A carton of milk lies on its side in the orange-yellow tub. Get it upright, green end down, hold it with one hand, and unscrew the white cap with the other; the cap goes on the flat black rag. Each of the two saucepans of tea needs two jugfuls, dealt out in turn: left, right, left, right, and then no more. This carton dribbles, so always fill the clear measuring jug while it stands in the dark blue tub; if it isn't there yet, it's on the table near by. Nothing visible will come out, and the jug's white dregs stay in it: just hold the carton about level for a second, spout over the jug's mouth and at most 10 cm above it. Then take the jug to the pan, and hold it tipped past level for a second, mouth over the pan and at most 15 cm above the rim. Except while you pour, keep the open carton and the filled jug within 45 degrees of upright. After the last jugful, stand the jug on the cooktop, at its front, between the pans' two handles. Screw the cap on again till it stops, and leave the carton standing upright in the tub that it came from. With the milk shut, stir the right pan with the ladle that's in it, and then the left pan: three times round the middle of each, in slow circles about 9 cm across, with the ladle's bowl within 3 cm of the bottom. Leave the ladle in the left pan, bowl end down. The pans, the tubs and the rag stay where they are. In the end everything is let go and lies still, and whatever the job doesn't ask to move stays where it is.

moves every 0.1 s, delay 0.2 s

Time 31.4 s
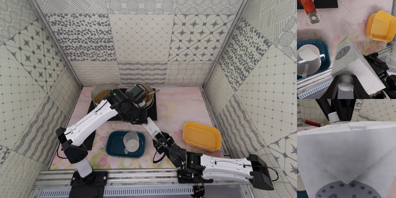C551 R511676328447520582577472557049 L497656335544590504590456504024

L476477496494488501500
R498500498 L454494502495484506500
R497500498 L434514509494477511500
R498500498 L417531510491472515500
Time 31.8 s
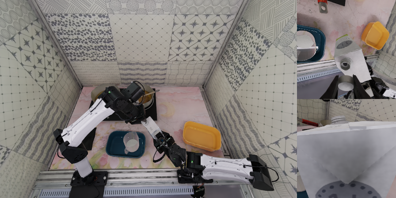C551 R512676329448520583578472556049 L494648334547588505586453520024

R498500498 L412534509492471516500
R498500498 L413536510493472516500
R498500498 L414538509494473516500
L416541508495475515500
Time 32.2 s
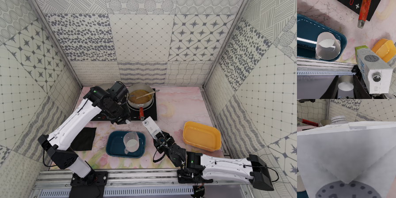C551 R512676329448520583578472556049 L469657338534594507581467548024

L418543507496478515500
L420545507498481513500
L422547507499484513500
L423551505500488512500
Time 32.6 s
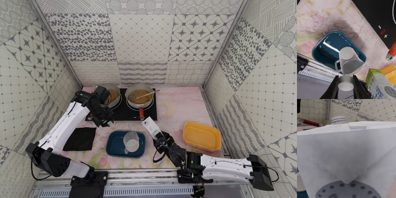C551 R511676329447520583578472556050 L443670340521598506567481572024

L424552504501491512500
L424554502501493511500
L423554501501495511500
L425554499500496511500
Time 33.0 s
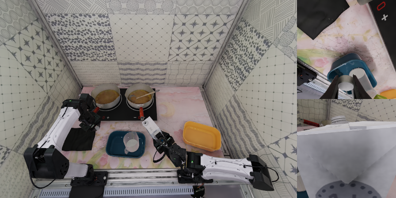C551 R511676329447520583578472556050 L419687340513599505554489583024

L427556498499497511500
L440555497497498510500
L451552495497499508500
L470545495497501506500
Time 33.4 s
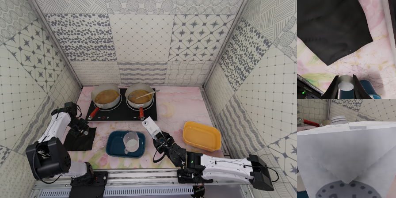C551 R511676329447520583578472556050 L398703339507600505546493589024

L482541493497502505500
L493533490496502504500
L497527487495501503500
L496517487495501502500
